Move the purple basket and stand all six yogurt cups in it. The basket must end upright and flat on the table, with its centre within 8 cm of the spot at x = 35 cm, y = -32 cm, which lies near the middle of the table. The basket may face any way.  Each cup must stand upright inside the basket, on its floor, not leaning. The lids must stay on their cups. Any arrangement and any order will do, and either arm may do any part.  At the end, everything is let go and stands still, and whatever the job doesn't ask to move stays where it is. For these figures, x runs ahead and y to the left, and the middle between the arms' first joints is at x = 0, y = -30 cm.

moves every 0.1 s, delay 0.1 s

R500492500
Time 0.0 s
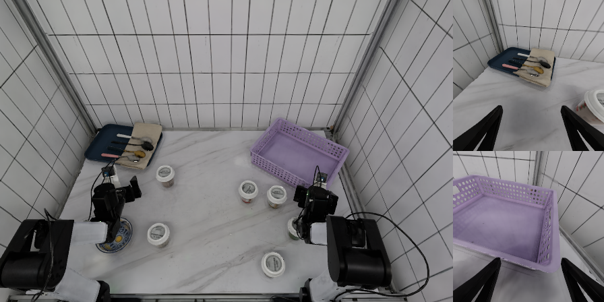C550 R586710372539542582592491461093 L405703379483535592598498519092

R500483500
R500466501
R500450503
R494457504501500501500
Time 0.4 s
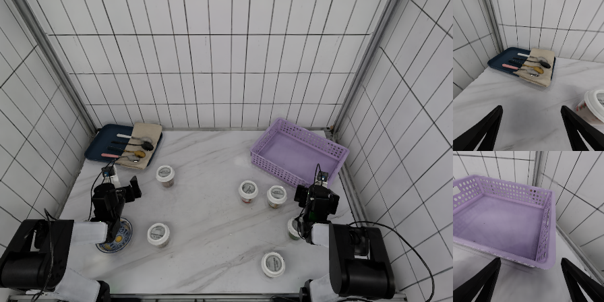C550 R586708371539544581592490461093 L405703379483535592598498519092

R488476501497500501500
R469498498491500504500
R453505497488501506500
R436499499488502508500
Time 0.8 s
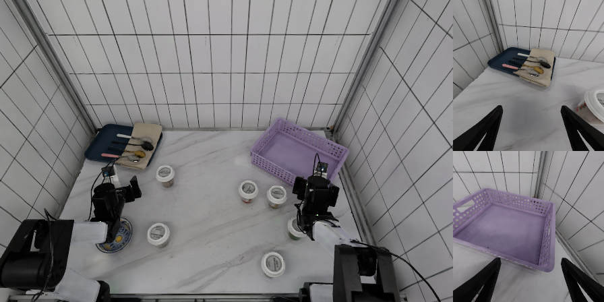C550 R579697373536545582593491464093 L405703379483535592598498519092

R429496498487505509500
R425499496485507509500
R426507492482508508500
R432511489481509507500
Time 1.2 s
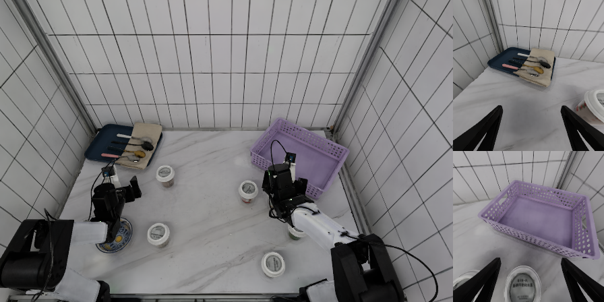C550 R550694376526557578596497471093 L405703379483535592598498519092

R436510488482509506500
R451508488485509505500
R463506488487508503500
R484506489491508501500
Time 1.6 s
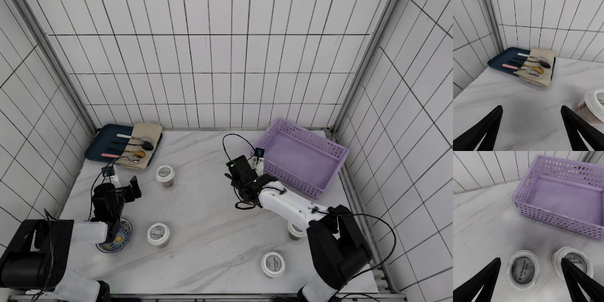C550 R526696376521571567595501470093 L405703379483535592598498519092

R494505491494506499500
R501505492496505499500
R501502495498503498500
R500499498
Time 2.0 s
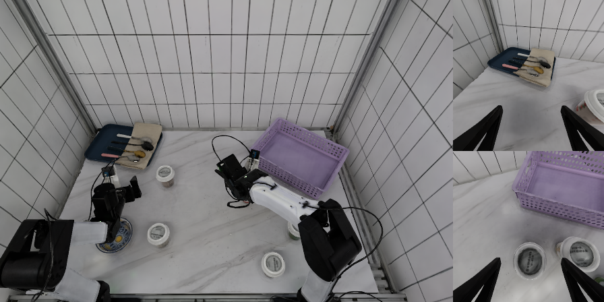C550 R523698374523575562594500465093 L405703379483535592598498519092

R499497500
R499497500
R499497500
R499497500
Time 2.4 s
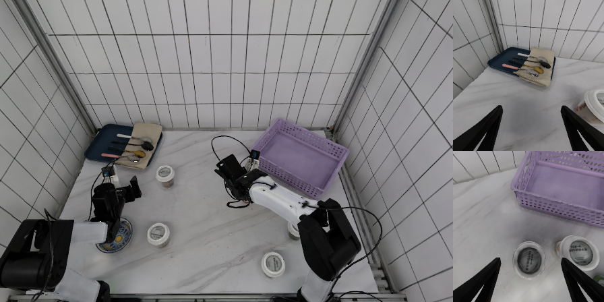C550 R523698374523576561594500465093 L405703379483535592598498519092

hold
R502499500
R502500500
hold
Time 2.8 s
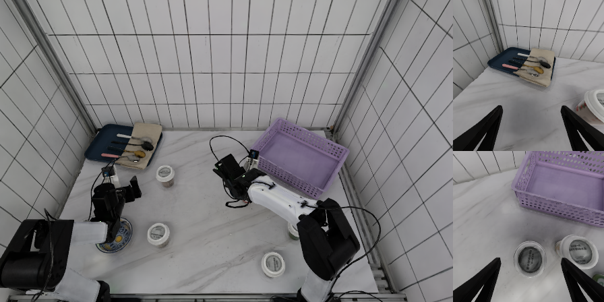C550 R523698374525575561593499464093 L405703379483535592598498519092

hold
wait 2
R499509501
R498517502
R498527502
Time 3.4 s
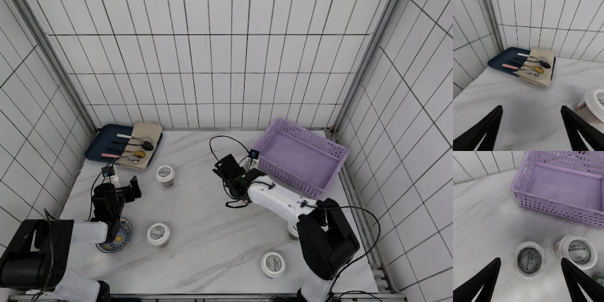C550 R523698374525575561593498464093 L405703379483535592598498519092

R499535501
R500533500
R499527502
R498516503503500503500
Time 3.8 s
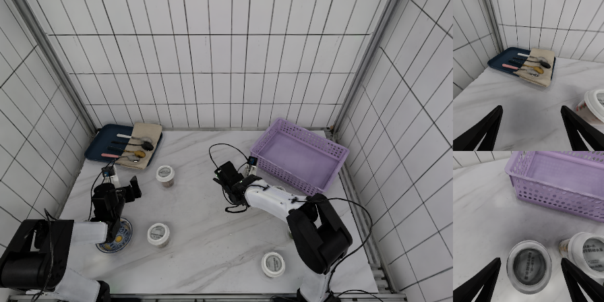C550 R523708373527576559593496464093 L405703379483535592598498519092

R498510503503500503500
R499506502
R499505501
R500505500
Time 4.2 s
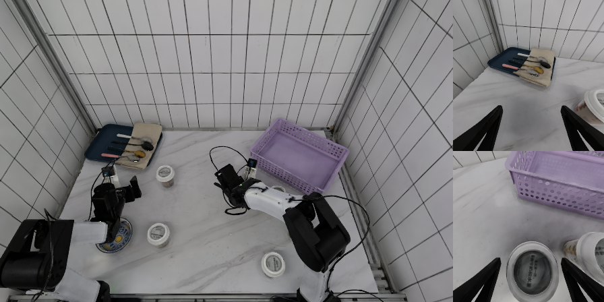C550 R522710374525575561593498464093 L405703379483535592598498519092

R501506499
R501506498
R502506498
R501505498
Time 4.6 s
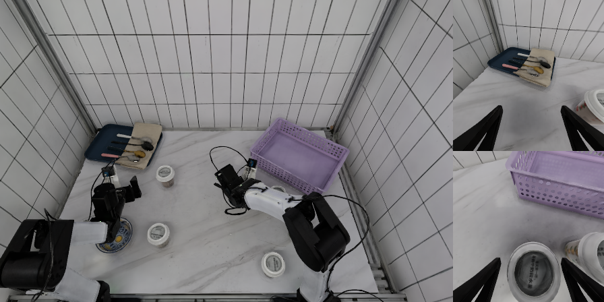C550 R522711374525575562593499464093 L405703379483535592598498519092

R501502500
R500501501
hold
hold
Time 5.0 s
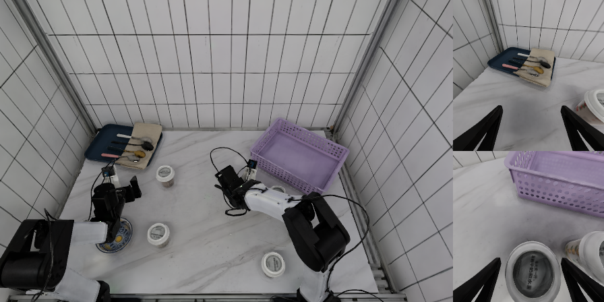C550 R522711374525575562593499464093 L405703379483535592598498519092

hold
hold
R500501499499500500495
R501500499499500500495
R500500499499500500490
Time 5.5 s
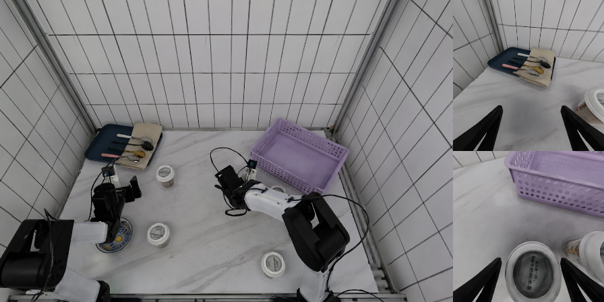C550 R522712374525575562593499464089 L405703379483535592598498519092

R500500499499500500490
R500499499499500500490
R500499499499500500490
R500491500499500500490
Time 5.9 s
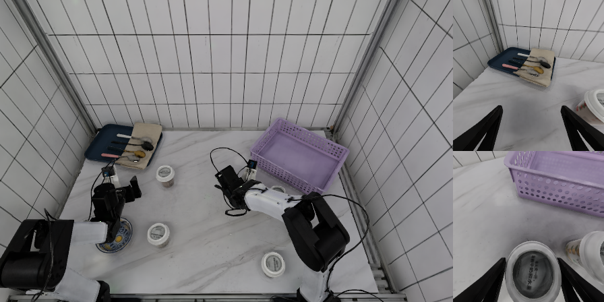C550 R523712374525575561593499464075 L405703379483535592598498519092

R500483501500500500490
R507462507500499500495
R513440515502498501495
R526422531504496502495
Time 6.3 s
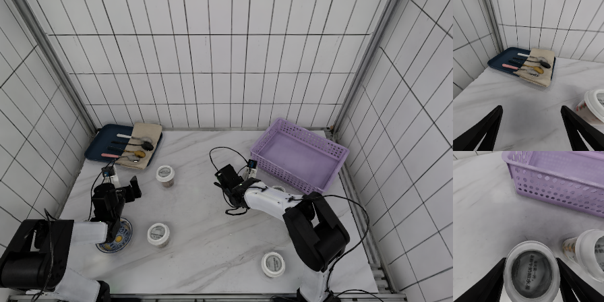C550 R524710374526577558593496464072 L405703379483535592598498519092

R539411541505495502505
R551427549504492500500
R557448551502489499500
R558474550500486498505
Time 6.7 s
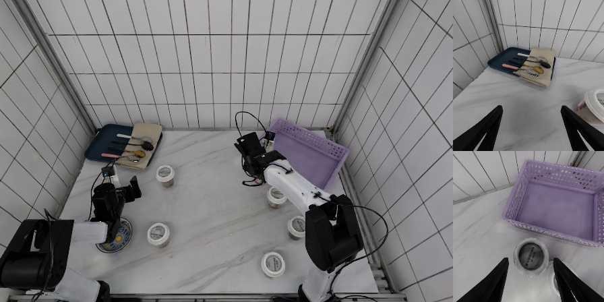C550 R535690387524575561593501462069 L405703379483535592598498519092

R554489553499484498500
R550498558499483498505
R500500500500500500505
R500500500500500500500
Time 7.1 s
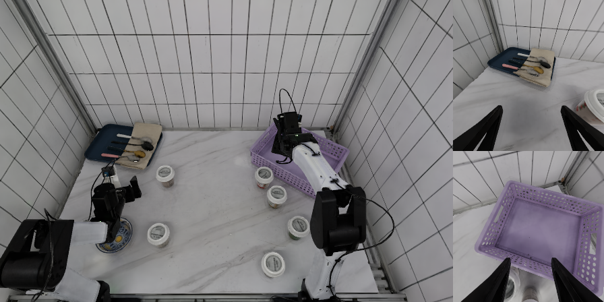C550 R562687403523577559594499466062 L405703379483535592598498519092

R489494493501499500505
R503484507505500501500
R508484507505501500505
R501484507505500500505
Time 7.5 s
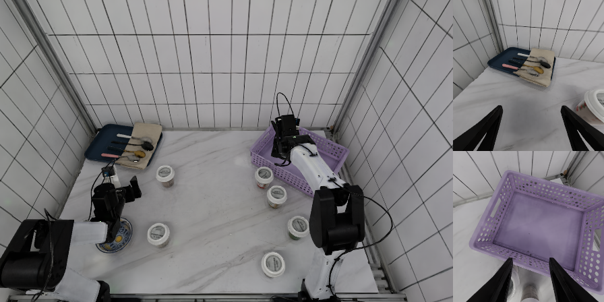C550 R560690401523580556594498466056 L405703379483535592598498519092

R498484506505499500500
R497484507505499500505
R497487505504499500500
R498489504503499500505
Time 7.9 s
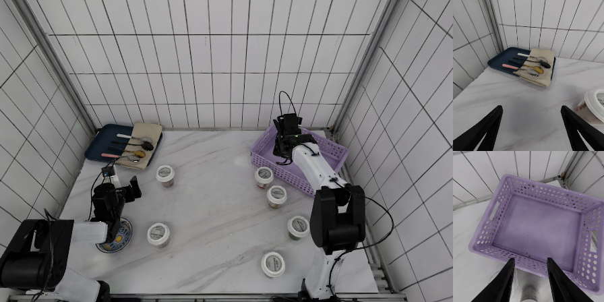C550 R561688402523579557594498465049 L405703379483535592598498519092

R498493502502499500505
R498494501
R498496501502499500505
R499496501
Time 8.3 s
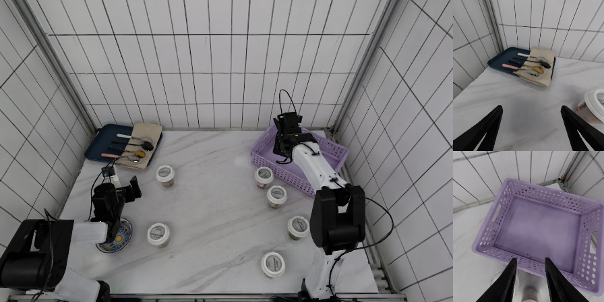C550 R560687402523578558594499465043 L405703379483535592598498519092

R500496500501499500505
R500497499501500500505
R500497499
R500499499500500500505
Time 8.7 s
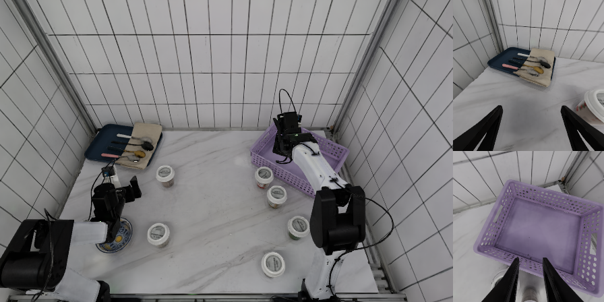C550 R560686403522577559594499466036 L405703379483535592598498519092

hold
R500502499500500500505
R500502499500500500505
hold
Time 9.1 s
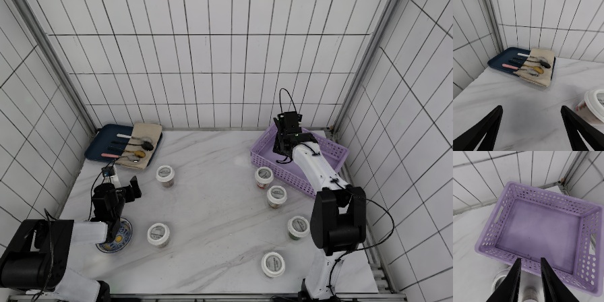C550 R560686403522577560594499466030 L405703379483535592598498519092

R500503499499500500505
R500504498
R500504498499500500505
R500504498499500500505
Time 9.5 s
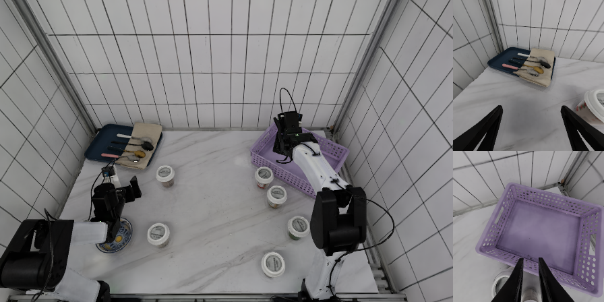C550 R560685403522577560594499466023 L405703379483535592598498519092

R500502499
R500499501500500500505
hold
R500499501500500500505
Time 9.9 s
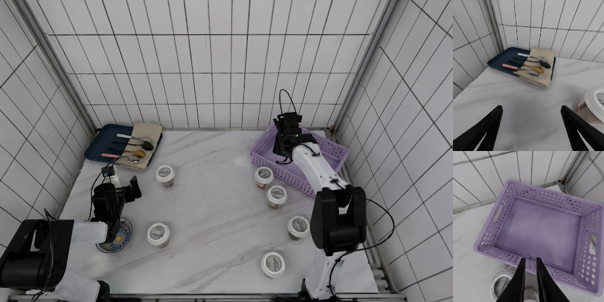C550 R560686402522577559594499466017 L405703379483535592598498519092

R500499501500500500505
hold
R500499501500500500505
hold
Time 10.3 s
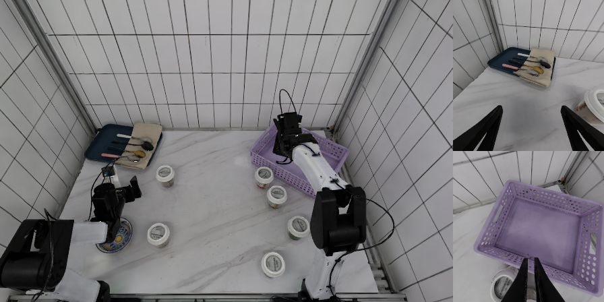C550 R560686402522577559594499466011 L405703379483535592598498519092

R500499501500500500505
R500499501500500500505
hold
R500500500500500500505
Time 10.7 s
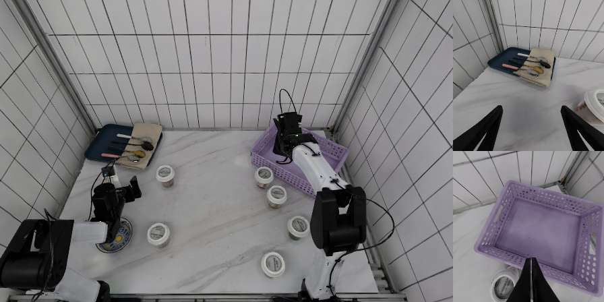C550 R560686402522577560594499466004 L405703379483535592598498519092

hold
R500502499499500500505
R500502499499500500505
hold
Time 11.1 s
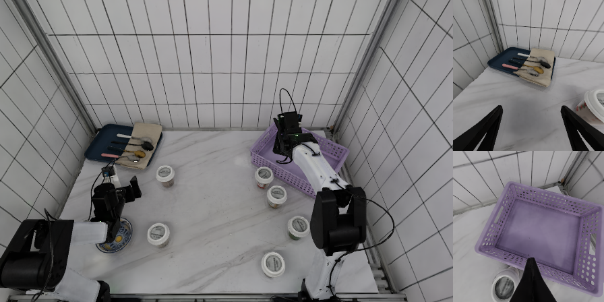C550 R560686403522577560594499466000 L405703379483535592598498519092

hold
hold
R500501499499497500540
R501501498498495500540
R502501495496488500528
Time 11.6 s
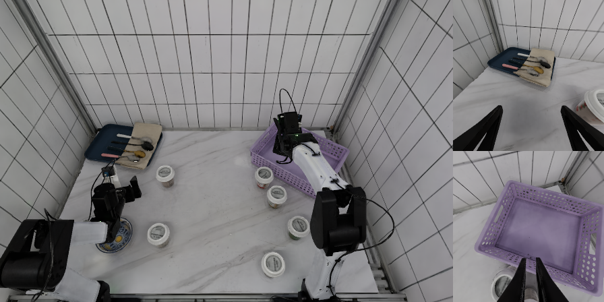C550 R560686402522577560594499467028 L405703379483535592598498519092

R505501492494482500506
R506500488491473500500
R508497484489467499500
R505495481488461498500
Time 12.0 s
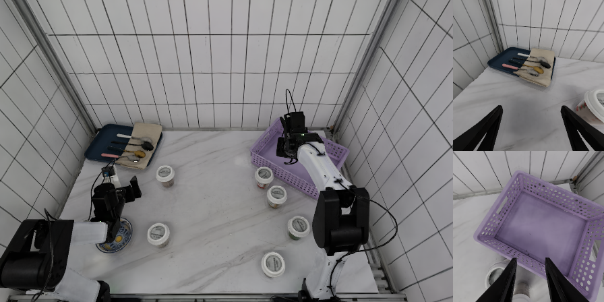C550 R561688400511582556599497484044 L405703379483535592598498519092

R501494481488458497500
R499497479487456496500
R499504477486455494500
R499513475484455493500
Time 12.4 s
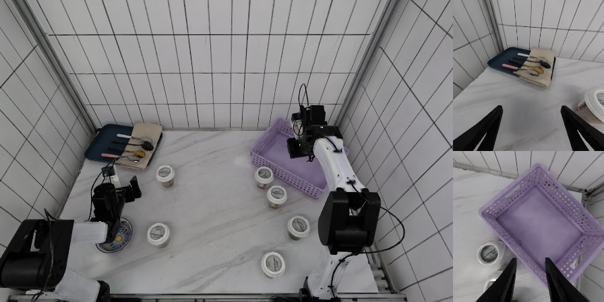C550 R565682397496586551598492520044 L405703379483535592598498519092

R500520473482455492500
R501527473483457492500
R502529474485460492500
R502536476488467494500
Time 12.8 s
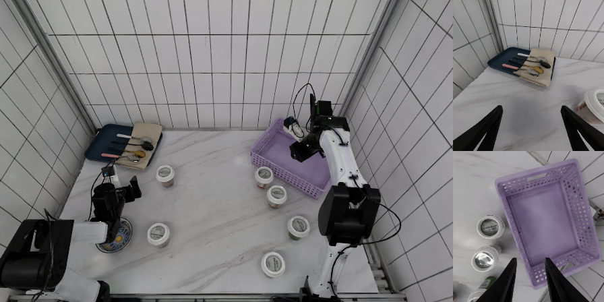C550 R566684392487592537580487559044 L405703379483535592598498519092

R502539481490473495500
R501535486492482498500
R500531489493488499500
R500524493495494501500
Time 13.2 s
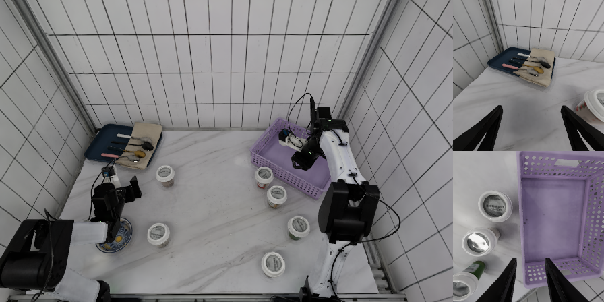C550 R566690388486595527562487577044 L405703379483535592598498519092

R500520495496497502500
R501517495496498502500
R500515495496499502500
R500514495496499502500
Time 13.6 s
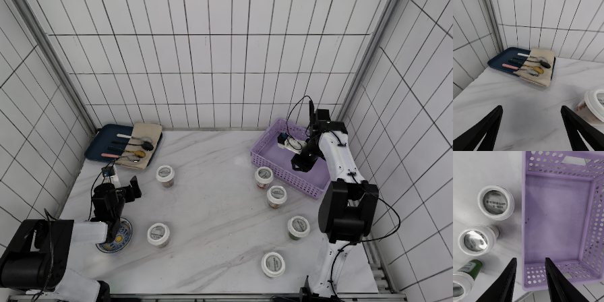C550 R566692387486595527559487580044 L405703379483535592598498519092

R500515495495500502500
R500513495496500502500
R500510497497500502500
R499506498
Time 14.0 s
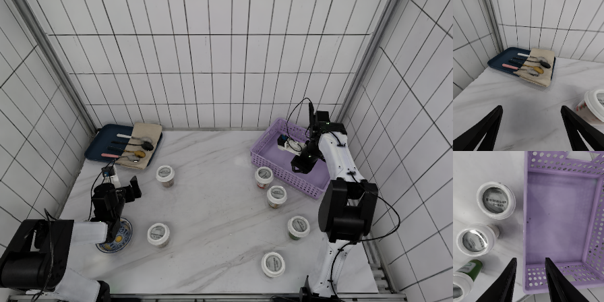C550 R566695386485596524559489580044 L405703379483535592598498519092

hold
hold
hold
hold
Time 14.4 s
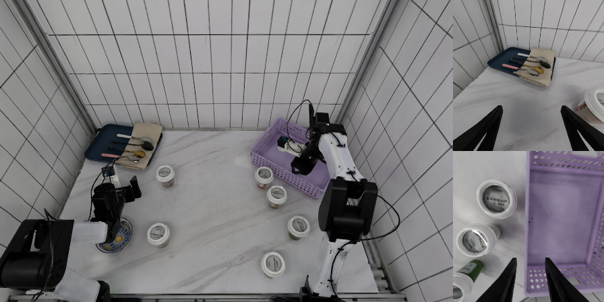C550 R566696386484596523559491580044 L405703379483535592598498519092

R501509500500501500500
R501519501500502500500
R501531501
R501535503501503500500
R502531506502503500500
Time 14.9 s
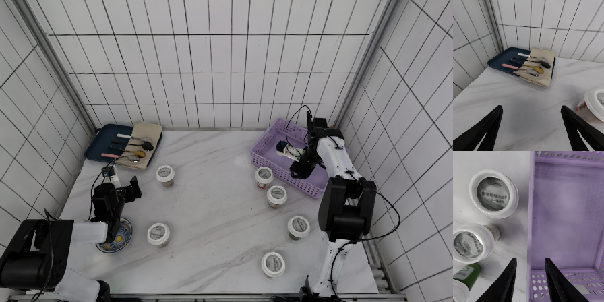C550 R566703385484596521559493581044 L405703379483535592598498519092

R502526508503503499500
R502516508503502499500
R502510507503502499500
R502504505502502499500
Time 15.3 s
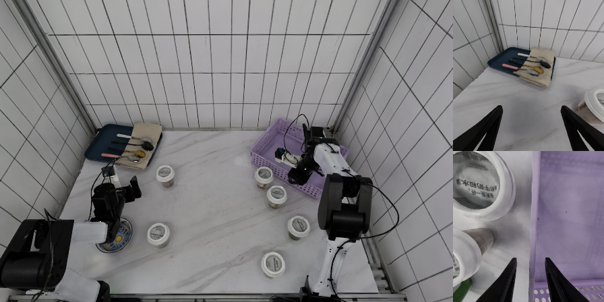C550 R566711385484596521559492580044 L405703379483535592598498519092

R502503503
R502502502
R502502500
R502502500
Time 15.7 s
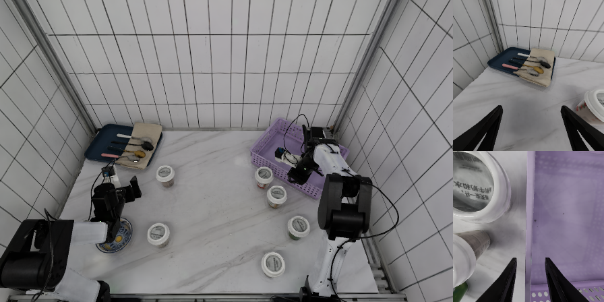C550 R566712386484596523559491580044 L405703379483535592598498519092

R502501500
R502501500
R501501499
hold
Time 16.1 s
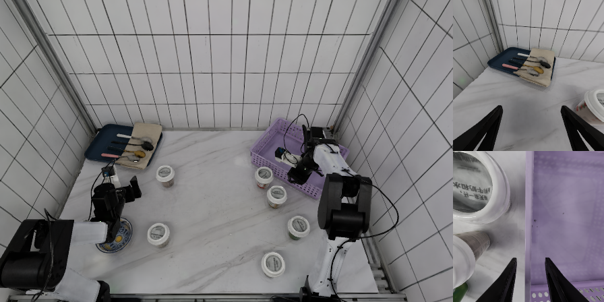C550 R566712386484596523560491580044 L405703379483535592598498519092

hold
hold
hold
hold
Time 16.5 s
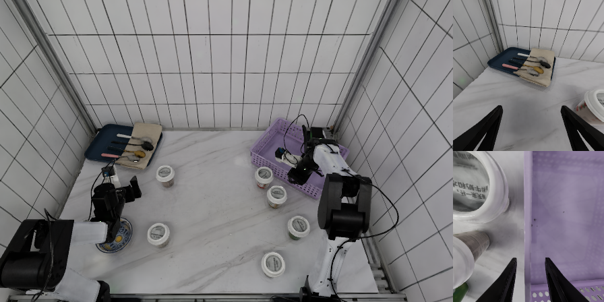C550 R567712386485596523561491579044 L405703379483535592598498519092

hold
R502503500500501499460
R503505499500501498460
R503505499500501499477
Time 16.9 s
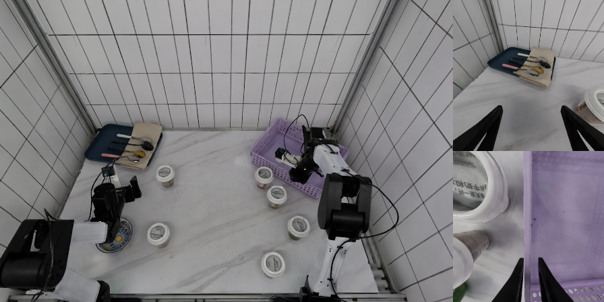C550 R567713386485596523561491579014 L405703379483535592598498519092

R502503500501501499495
R502503500501501499495
R501502499500501499495
R502502499
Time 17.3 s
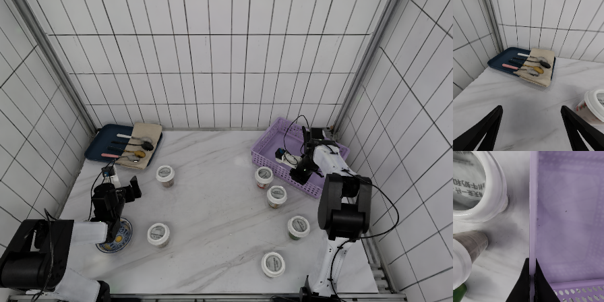C550 R567713386485596523561490579005 L405703379483535592598498519092

R502502499
R502497499
R501492499
R501477499
R501462499
R501446500
R501436502
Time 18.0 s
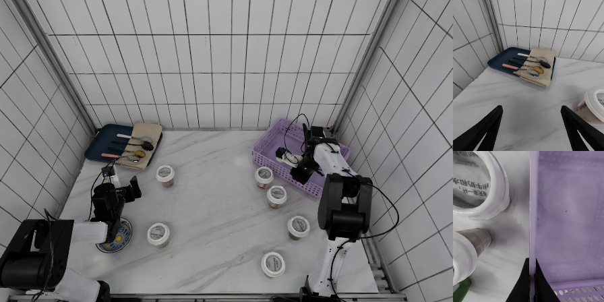C550 R567710385486597521562492578005 L405703379483535592598498519092

R495433501504500500495
R490436496503500500495
R478449486503501500495
R465457478503502501495
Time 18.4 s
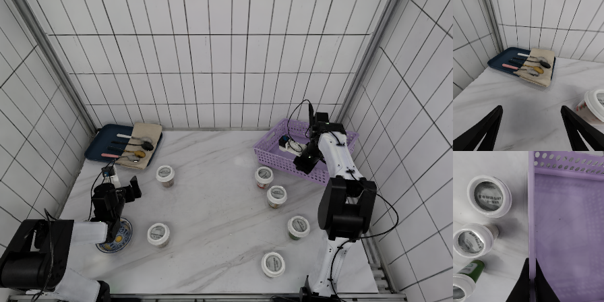C550 R568696386488597520564492577005 L405703379483535592598498519092

R450464473505503501496
R442467470506504501497
R442471469507507501496
R444474473508509501496
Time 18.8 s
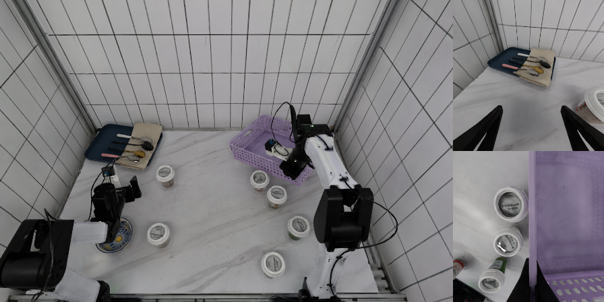C550 R553692375489598516565495576004 L405703379483535592598498519092

R444475476509510502496
R444475479511511502496
R444475480512512502496
R444474480512512503496
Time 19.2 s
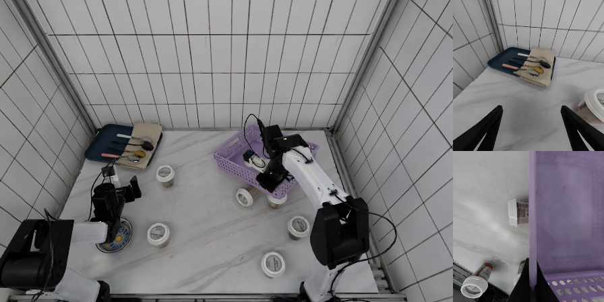C550 R534692363492599514569495573004 L405703379483535592598498519092

R445474481512513503496
R446475481511513503496
R446477480511513503496
R446477479510513503496
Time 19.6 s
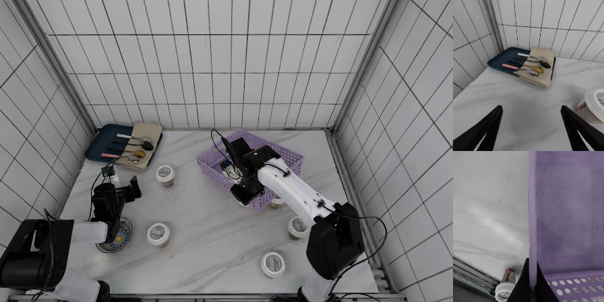C550 R515691352494598517573493568004 L405703379483535592598498519092

R446480480510514503496
R445485481509514503496
R445495481508514502496
R446502480508514502496
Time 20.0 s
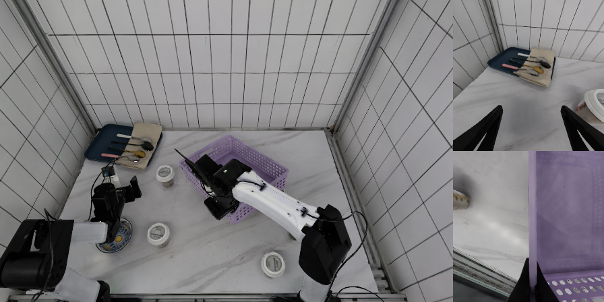C550 R496691341495598519578492561004 L405703379483535592598498519092

R452504484508513502496
R456503488509512503496
R466499494507510505496
R473498496504507506496
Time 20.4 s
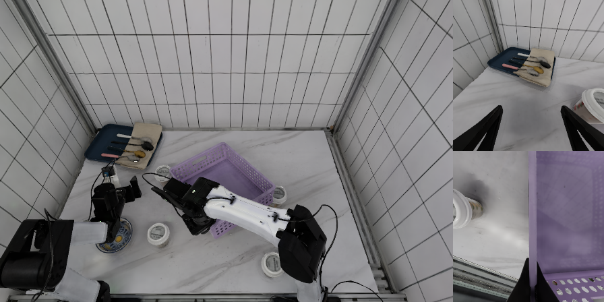C550 R484697334501597523583486555004 L405703379483535592598498519092

R481494498502504506496
R484491499501503506496
R486490498501501506496
R487491497500501505496
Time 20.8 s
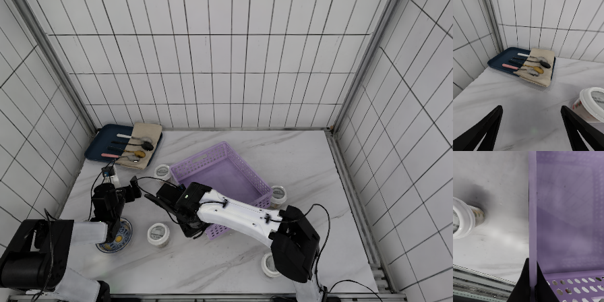C550 R480698334502596527586484549004 L405703379483535592598498519092

R487491497500500505496
R488491496500500505496
R490492497500499504496
R493494498500499503496
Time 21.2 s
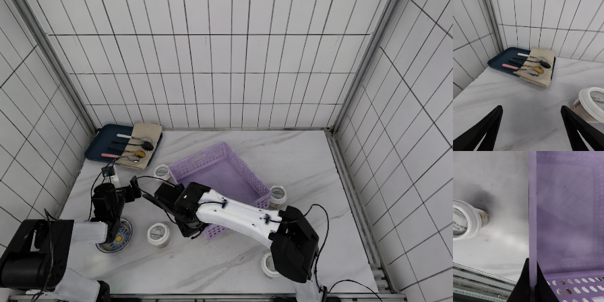C550 R479697334500596527587486548004 L405703379483535592598498519092

R496495500
R498497501
R499498501
hold
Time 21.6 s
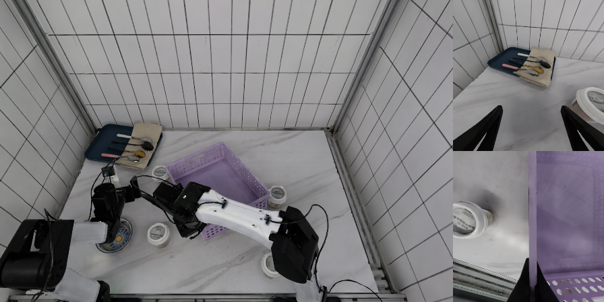C550 R477696333498596527587489548004 L405703379483535592598498519092

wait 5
R500504500
R500508499
R499511489
R499514479500501500496
R500519473
R499521472498504502496
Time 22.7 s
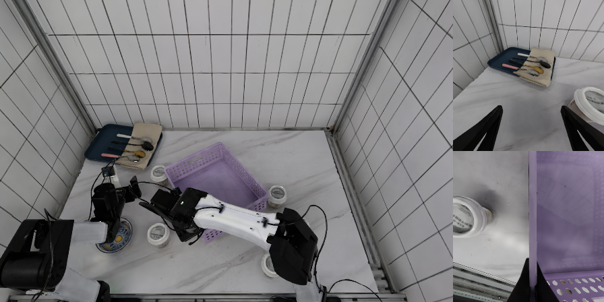C550 R477699331500595530585484550004 L405703379483535592598498519092

R500526479497505504496
R500532485495507504496
R501535489493507505496
R500537488490508506496
